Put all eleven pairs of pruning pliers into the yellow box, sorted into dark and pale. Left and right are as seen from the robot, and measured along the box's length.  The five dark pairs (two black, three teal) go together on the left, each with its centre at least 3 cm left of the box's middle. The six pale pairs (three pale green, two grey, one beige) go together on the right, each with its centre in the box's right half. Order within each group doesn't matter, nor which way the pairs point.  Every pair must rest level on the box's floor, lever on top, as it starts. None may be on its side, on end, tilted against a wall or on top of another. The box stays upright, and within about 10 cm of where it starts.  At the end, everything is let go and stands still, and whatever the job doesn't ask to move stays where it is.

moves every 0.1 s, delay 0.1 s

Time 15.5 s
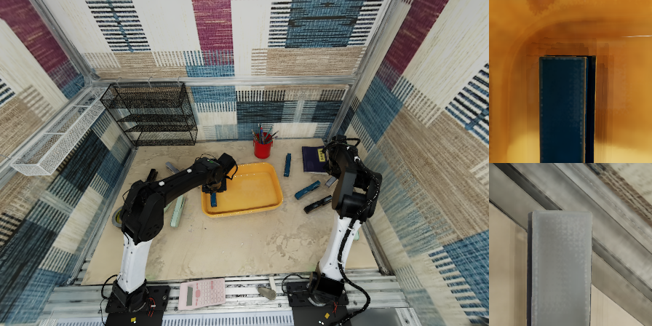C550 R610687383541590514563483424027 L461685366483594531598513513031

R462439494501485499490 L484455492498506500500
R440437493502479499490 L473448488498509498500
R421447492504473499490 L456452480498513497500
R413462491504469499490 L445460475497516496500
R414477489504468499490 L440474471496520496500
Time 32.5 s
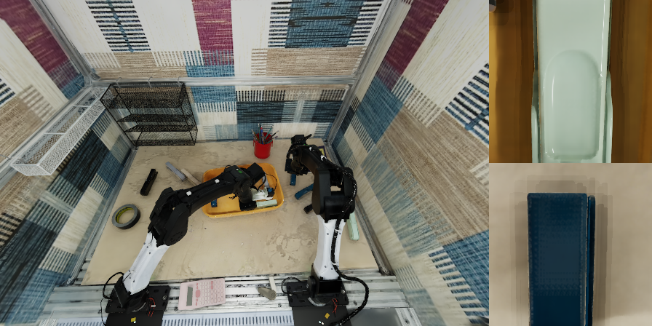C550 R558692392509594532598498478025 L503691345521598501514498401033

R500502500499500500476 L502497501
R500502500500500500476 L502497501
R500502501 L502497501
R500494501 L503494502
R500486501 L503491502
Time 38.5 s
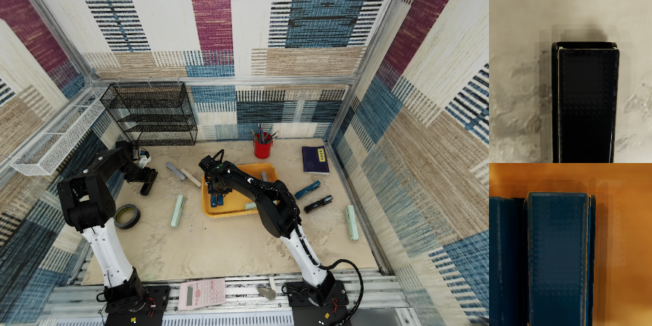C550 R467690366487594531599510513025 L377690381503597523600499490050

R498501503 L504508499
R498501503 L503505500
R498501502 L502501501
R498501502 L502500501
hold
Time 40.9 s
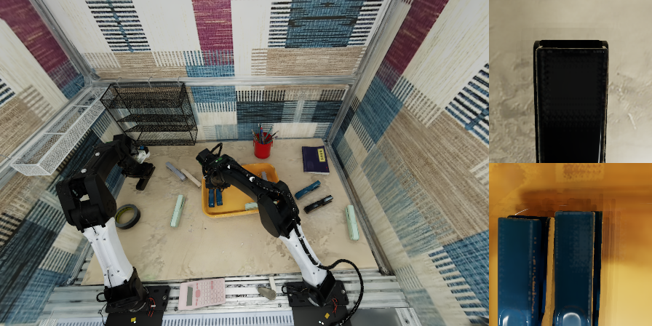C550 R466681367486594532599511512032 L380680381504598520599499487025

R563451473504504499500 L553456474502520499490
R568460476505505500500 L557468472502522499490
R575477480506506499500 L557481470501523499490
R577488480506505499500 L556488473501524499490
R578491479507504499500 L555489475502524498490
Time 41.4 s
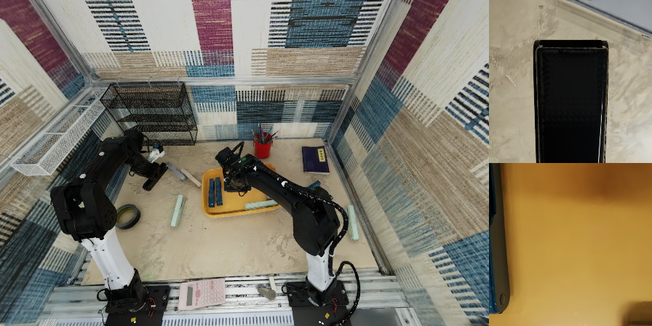C550 R490668355490594534600508506032 L400670371508598517592499462025

R577488479508504499500 L555486478504525498490
R577486480510504499500 L555484479505525498490
R577488479510504498500 L556484480506526498490
R578492477509503497500 L556485480505526497490
R578494476508503497500 L555486480505526497490
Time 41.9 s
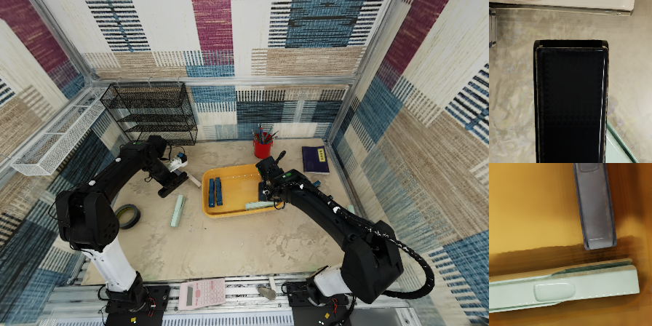C550 R523666345496591541600506495032 L423670361513598512576498435025

R575495476507502497500 L555487479504525497490
R572496475506500497500 L555488477504525497490
R563498475505498497500 L555487477504525497490
R555500475503496497500 L554487476503524496490
R547502476502495498500 L554488477503523496490
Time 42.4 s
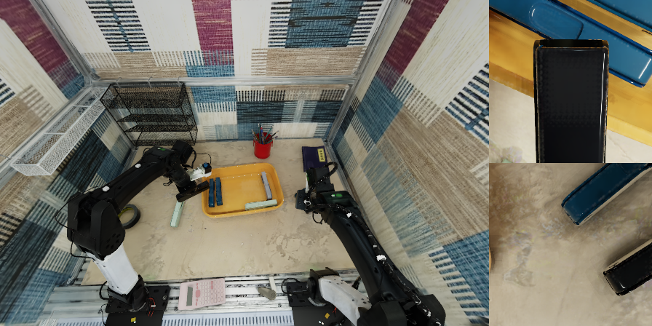C550 R557663337507587549598503482032 L445669352517598507550498414025

R543503477501494498500 L554489477502522496490
R539505477501494499500 L554492478502520496490
R535505478501493499500 L554494480502519496490
R534505479502492500500 L548500483501515497490
R533504480502492500500 L542502486500513497490
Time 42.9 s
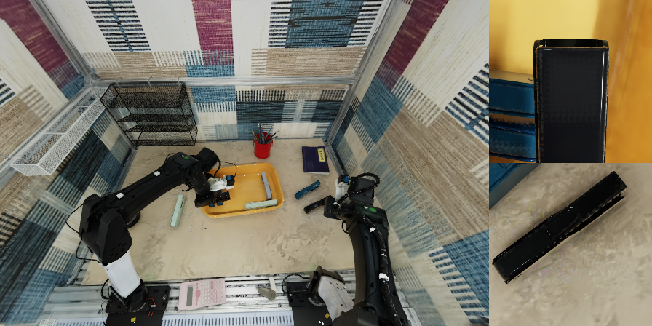C550 R580662329513585551597500475032 L467669341519598504525499403025

R534506481503492500500 L533500492501509497490
R535508483502491500500 L527497496501506496490
R536508485503491500500 L518494500502504496490
R537506487505491499500 L511493502502502496490
R531500493507491498500 L507493503501501497490
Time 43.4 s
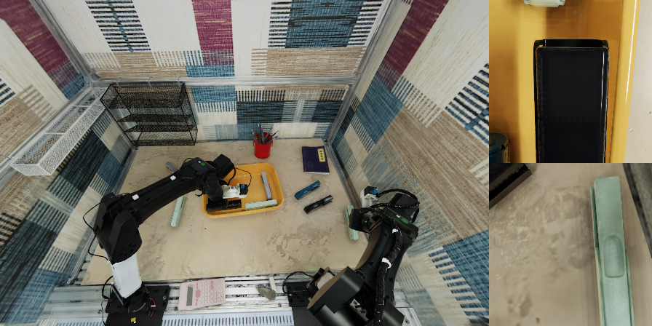C550 R599667319514586549596500472032 L476671337519598501514498401025

R527496498508491497500 L506493504501501497490
R513493504507491496500 L506493504501501497490
R503492507507492497500 L505493503501501497490
R497492507506493498500 L504495501
R496492505505495499500 L503497500
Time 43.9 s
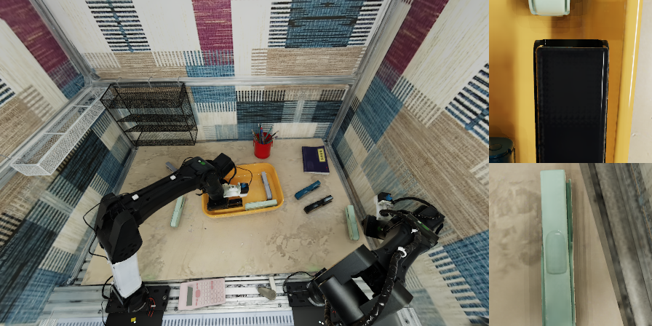C550 R609668316513585551597500475032 L477670338521598502514499401025

R496493505505496499500 L502498500
R496493505505497500500 L502498501
R497494504504497500500 L501498501
R498495502503498499500
R499496501
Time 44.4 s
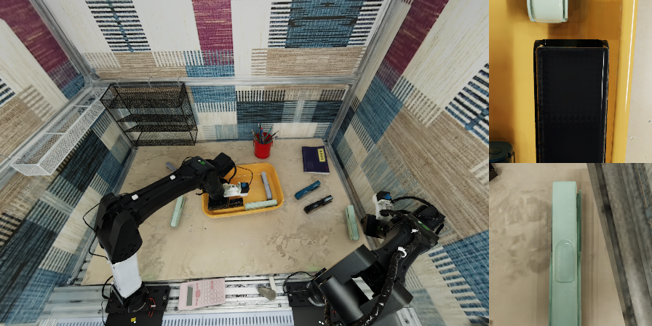C550 R608667318511583554598500479032 L478670338522598501514498401025

R499497500
hold
hold
hold
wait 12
R501514507499501501519 L500507502
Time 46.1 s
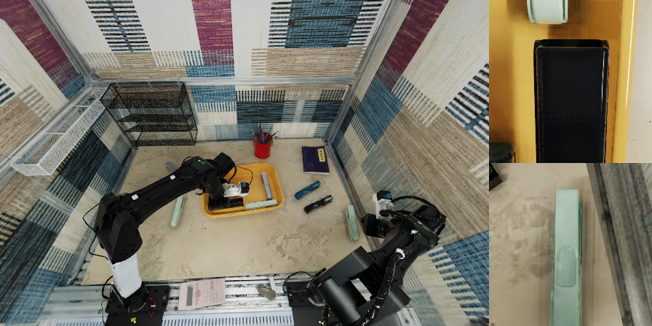C550 R608666318512582556598499480032 L478670338522598502513499401025

R503526515499501501519 L499513505
R504541523499501501510 L499523508
R506547527 L498533508
R509543526 L497539508
R512536524502502497500 L496541507
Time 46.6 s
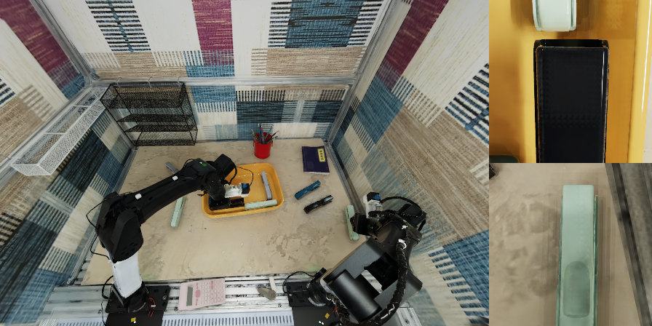C550 R607680323508584553598502481050 L479674339523597503513500401025

R512528519503502496500 L497538506
R511524516503502496500 L499535505
R508517511503502497500 L500529504
R506513509502501497500 L499525503
R504507507 L498520502
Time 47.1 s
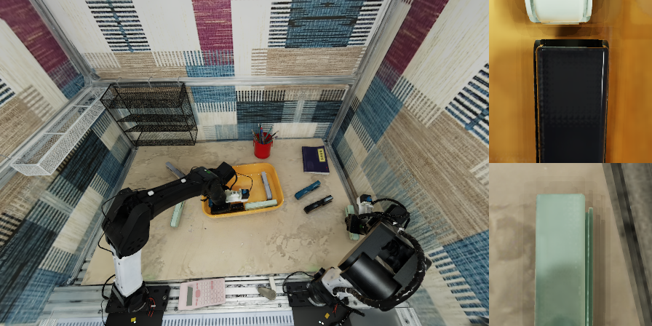C550 R609691328511583554598501479050 L478686340522597502513499401025

R502504505 L498517501
R500504503 L497514500
R499504502 L496512499
R498505501 L496511498497499501490
R497505501 L495510498497499501490
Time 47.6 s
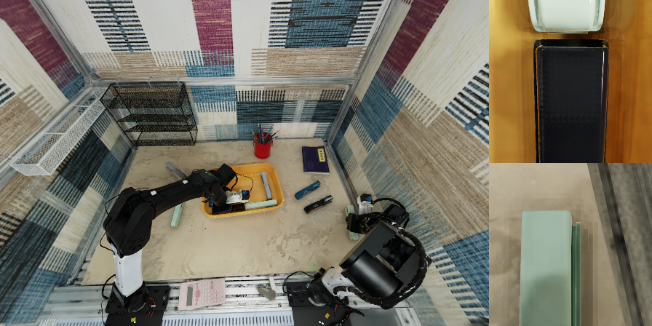C550 R611691329513582556598499479050 L479688341523597504512501401025

R498504500 L495510498497499502490
R499503500 L495509498498499502490
L497506498
L498502498
hold
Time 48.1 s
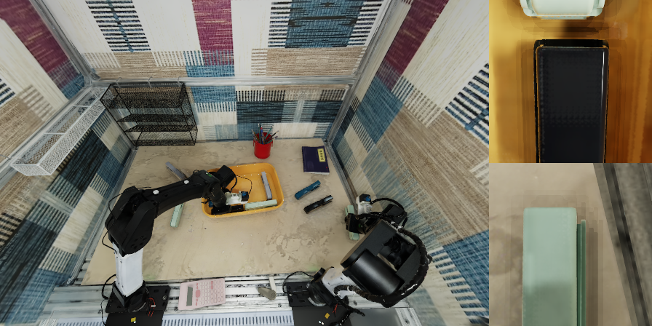C550 R610692329512583555598499479050 L478691341522598502513499401025

hold
hold
R499500500500500500460 L500500500500500500514
R499500500500500500460 L500499500500500500506
R500500500500500500469 L500499500500500500505
R500500500500500500476
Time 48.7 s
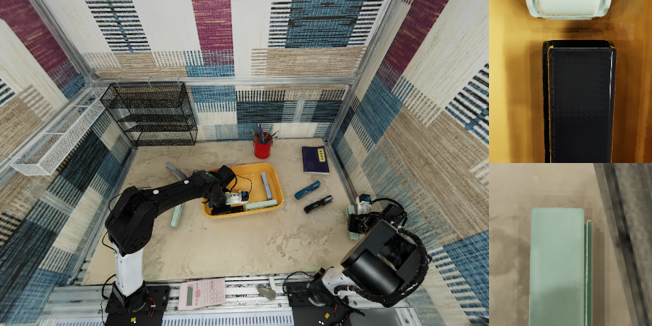C550 R610693329513583555598499479025 L478691341522597502513499401033

R500500500500500500476
R500500500500500500476
hold
R500488500 L501496500
R500475500 L501492501
R497453501 L502483502
R495433504501498499490 L503475504
R477430513501497498490 L503466504501499499500
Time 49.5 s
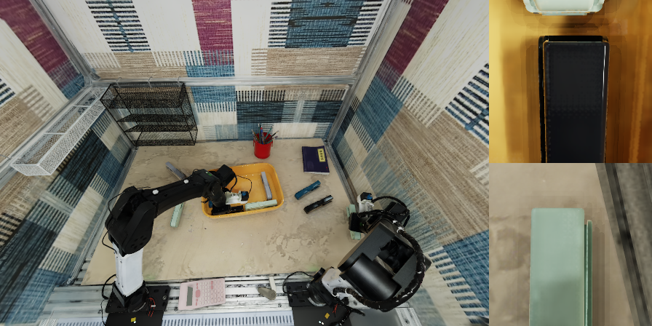C550 R610686329512583554598500479025 L478689341521598501513498401031

R457441516499496499490 L501460501500498499500
R440467517497495501490 L492454498501490497500
R441483515496498502490 L485448495501482495500
R448491516497500500490 L473449492502475493500
R452494517498501499490 L464455491503470492500
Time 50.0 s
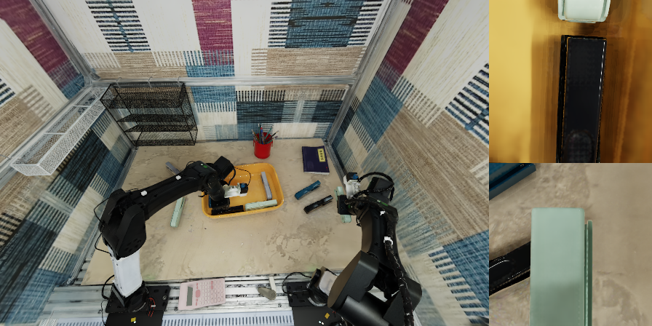C550 R590669339508582557600496492025 L477676341524597504522499402031

R453494519499502497490 L458469488503467492500
R454494520500502497490 L458478491504465492500
R453493523502502496490 L460484495507463491500
R454492528503502496490 L462485500509463491500
R449489535504501495490 L462486502511462491500
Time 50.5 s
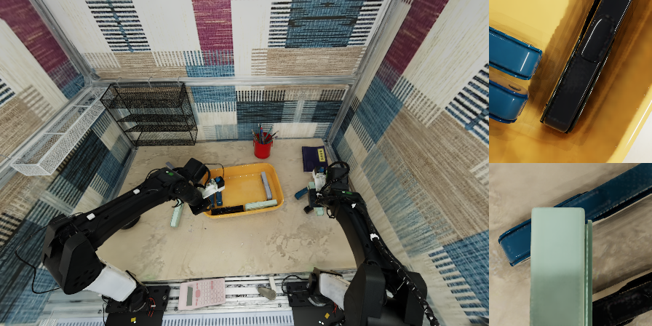C550 R565671346504585553600494502025 L459668334527595515558497419031

R446484541506501495490 L462485504513462492500
R443482544508501496490 L460487503514462493500
R442483544508501496490 L458488503514461494500
R442486543508501497490 L455490503514461495500
R440488543507501497490 L452492503514461495500
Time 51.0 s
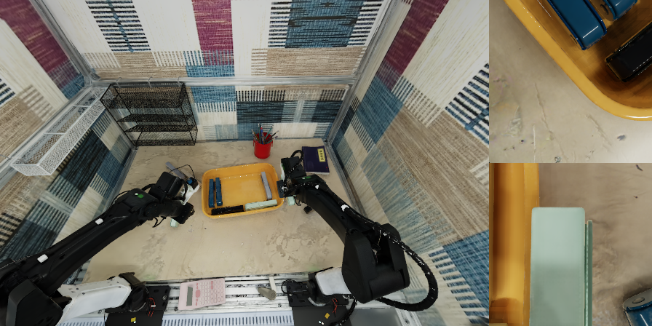C550 R538672359504585552599489512025 L443666329521591535587499451031

R444491540507501498490 L452495503514465497500
R447493538506501498490 L453496502513468498500
R461494530505502498490 L462496504512475499500
R472494524505503498490 L469495505510481499500
R489492515504504498490 L482494507509488499500
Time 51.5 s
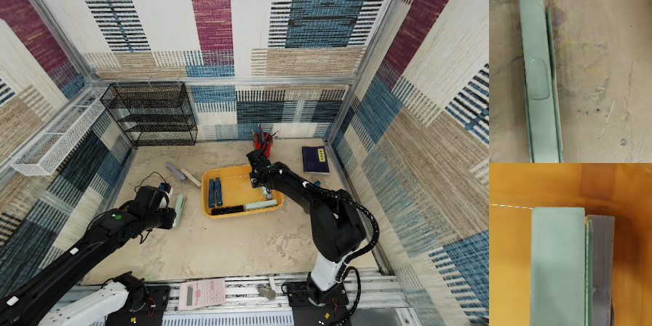C550 R514674372503584555598486517025 L426667326507587549599500486031

R499491509503504499490 L490493508507492500500
R503490507503503499490 L496492509507495500500
R504490507503503499490 L497492509506496500500
R503490507503502499490 L497492509506497500500
R503490507503502499490 L498492508506497500500
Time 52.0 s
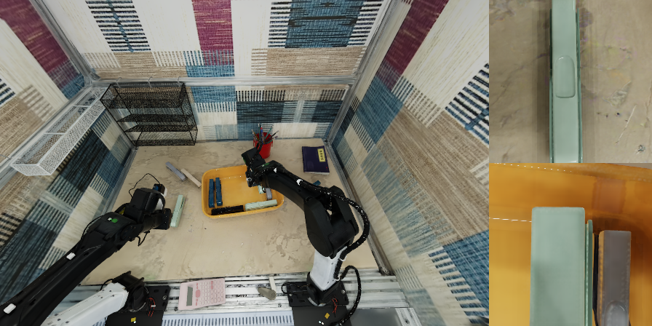C550 R512674373504583556598485515025 L423667326504586551600499493031

R502491506503502499490 L498493507505498500500
R502494504 L498495505504499500500
R502498501 L499497503
hold
hold
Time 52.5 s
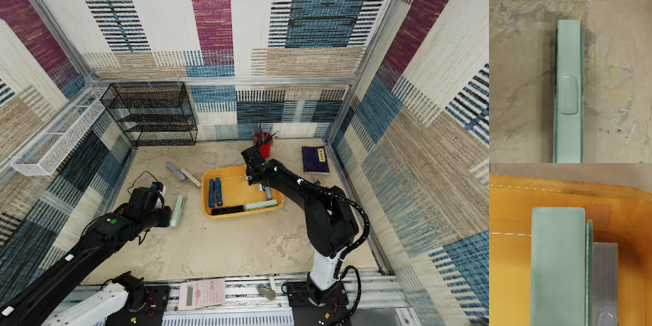C550 R512671375506581558598484513025 L422665329503583556600499495031

L499502499
hold
hold
hold
hold
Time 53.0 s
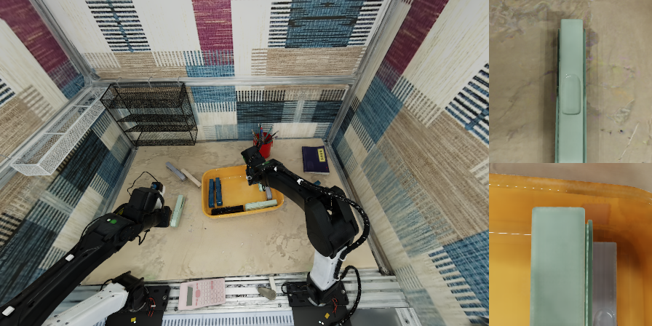C550 R513671375506581558598484513025 L422666328503583556600499496031

R499510500 L501512510500500500520
R499520500 L501525520500500500520
R498532500 L502539530499501500510
R499543499 L504543536
R499543499 L507539535503503499500
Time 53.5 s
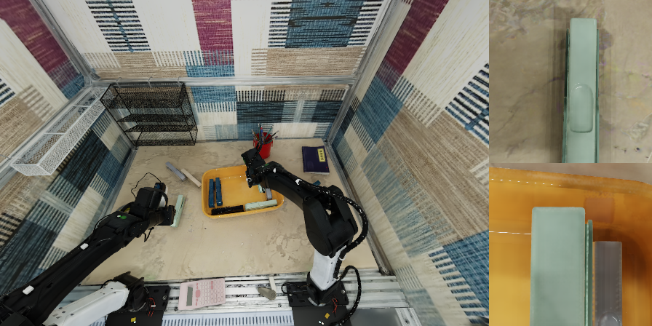C550 R513676374506582558598484513025 L421675333500585553600501498050

R498536501 L509531533506503497500
R497525503 L509523527507503497500
R497519504503499502490 L508520522506503497500
R502514503 L507514516505502498500
R507512503 L506511512504502498500
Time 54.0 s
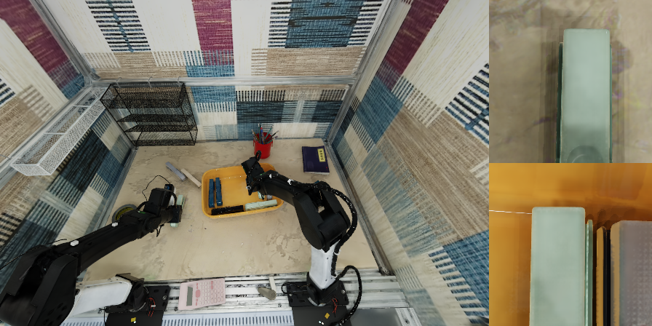C550 R513687374507582557598483513025 L421690341501585553600501497050

R510511502 L505505508503502498500
R512509502 L504503505
R508508500 L504502503
R503506498 L504503501
R500505497 L503504500
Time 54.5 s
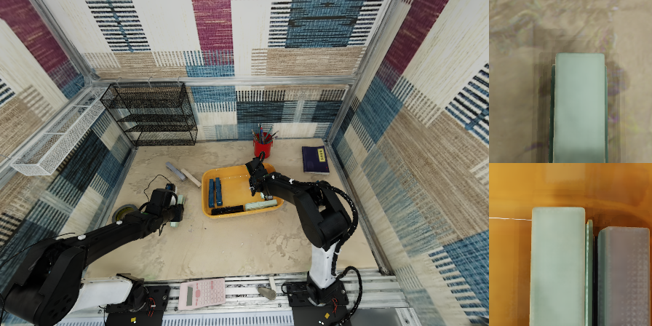C550 R516689376507581558598483511025 L422691343502582557600500496050

R499505496 L503504499
R499505496 L503504499
R499505496 L502502499
R500504496
R500504495
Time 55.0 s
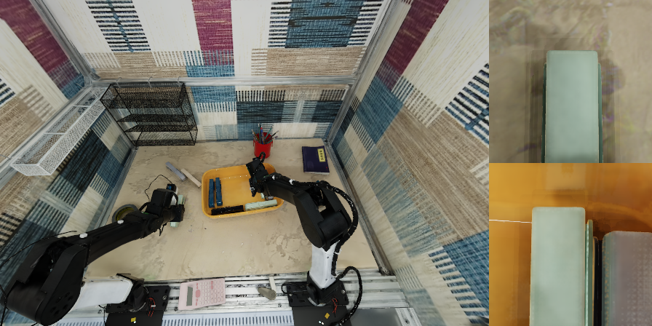C550 R516690376506580559598484512025 L423692343503583556600500495050

R500503495
R501503495
R501498499
R501497501
R500497501
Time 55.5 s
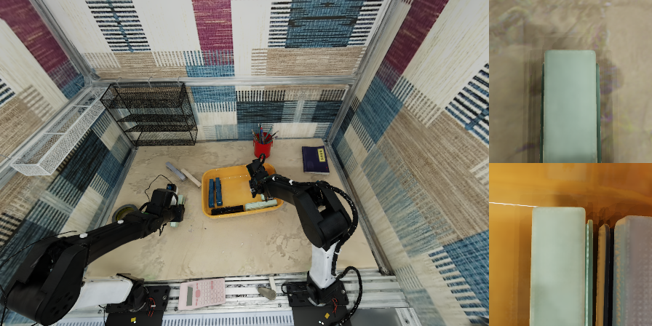C550 R516691374505582557598484514025 L423692343503583556600500495050

R500497501
R500497501
R501497501
R501497501
R500497501
R500497501
R500497502
R500497502
R499497502
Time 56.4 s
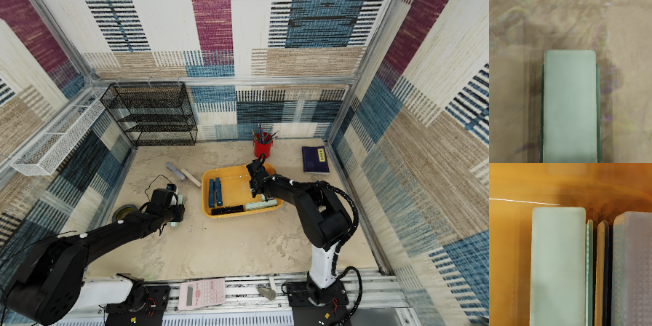C550 R516691374505582557598484514025 L423692343503583556600500495050

R500498502
R500498503
R499498503
R499498502501501500514 L500500500499500500460
R499498503501501500507 L500500500499500500460
R500498502501501500506 L500500500500500500469
L500500500500500500476
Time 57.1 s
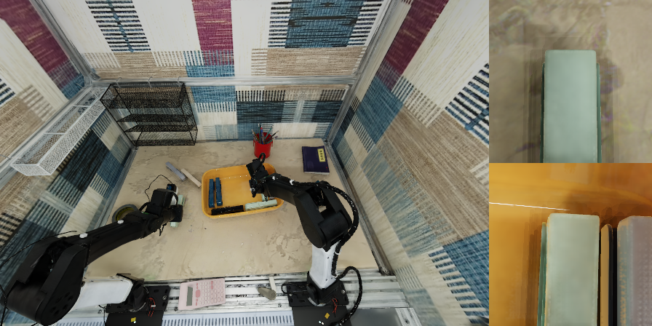C550 R516690375505582557598484514033 L423692343503583556600500495025

L500500500500500500476
L500500500500500500476
hold
R499497501 L500488500
R499493502 L500476500
R499485503 L503454501
R499479503 L507435504502499498490
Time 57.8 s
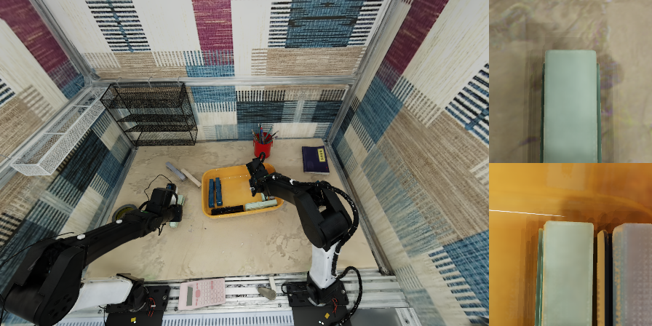C550 R516689375506581558598484513032 L423689343503584554600500495025

R500471500 L526434510502497497490
R501465498499502500500 L544445511500496496490
R508462496497508501500 L560472512498494496490
R514462494495513501500 L563491515497491496490
R528468490492521502500 L563501519498487496490
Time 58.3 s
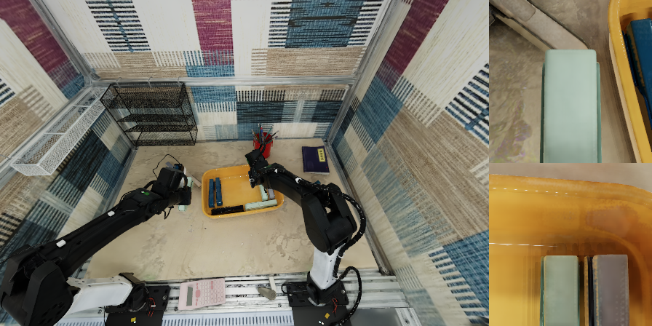C550 R515676378506581559598485510032 L441666350509581558600495492025

R540474485490527502500 L563499524501486494490
R551484482489532503500 L565493528504485493490
R555490480488534503500 L566491529505485492490
R555496479489535504500 L567492529505486493490
R553498480489535505500 L566495528504487493490
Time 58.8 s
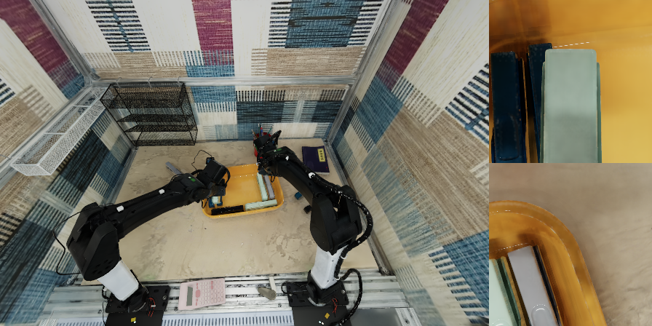C550 R530665376520585548597490476032 L471668359509581558599489500025

R552502480490535506500 L561499525504488494490
R550505481491535507500 L556502523503488496490
R550510481491535507500 L544504518502490497490
R549514481491534508500 L536506515502491498490
R545517483492530509500 L523506510501492500490
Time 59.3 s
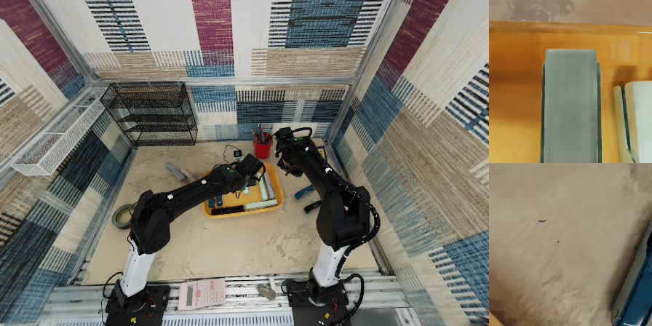C550 R552661372531589532577496436032 L499668369511578561598481507025

R542520484492527509500 L517505509501493501490
R530522486492519507500 L511504506501494501490
R521521489493514506500 L507504504501495502490
R509518492494507504500 L502503502501496502490
R500517493494503503500 L499502501501497502490
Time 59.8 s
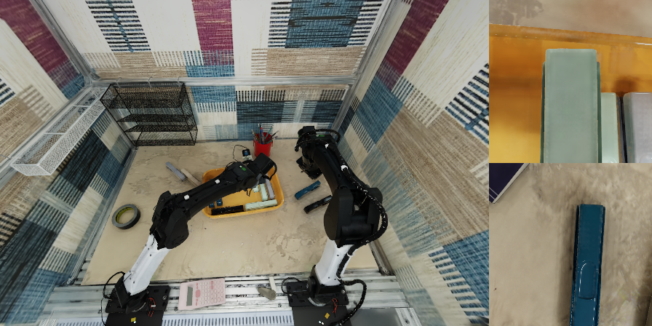C550 R569662369533592521553500415032 L507670372510578562597479511025

R497517494493501503500 L497502500501497502490
R496517494493500502500 L498501501502497501490
R496517494493500502500 L498501501502497501490
R497516494493499502500 L498501501502497501490
R497514495494499502500 L499501501
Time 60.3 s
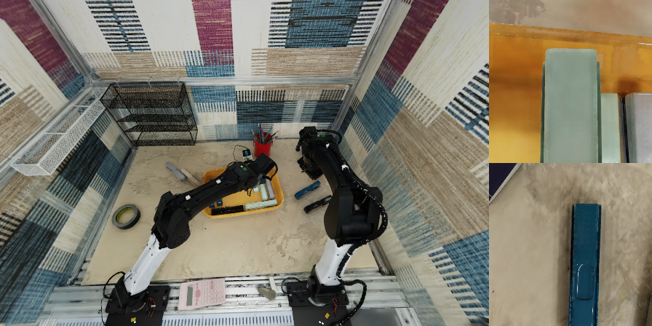C550 R569664369532593519551500414032 L507670372508578562597480512025

R498509496496499501500
R499504497
R500502497 L500502501
R500502498
R500501498
